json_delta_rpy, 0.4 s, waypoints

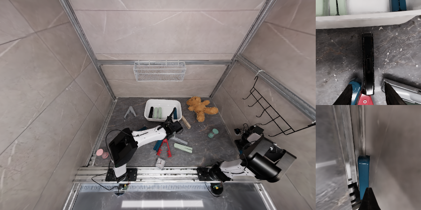R 161 -584 53, -2 -46 -89, -2 -89 46, 0. L 276 -13 87, 48 -5 -87, -12 -99 -1, 46. Camera -47 65 801, 64 0 -76, -1 -100 0

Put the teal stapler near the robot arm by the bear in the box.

{"right": {"position": {"x": -51.9, "y": -4.4, "z": -29.6}, "rotation": {"roll": 3.7, "pitch": 0.4, "yaw": -0.3}, "grip": 0.34}, "left": {"rotation": {"roll": 0.1, "pitch": 0.0, "yaw": 0.0}, "grip": 0.51}}
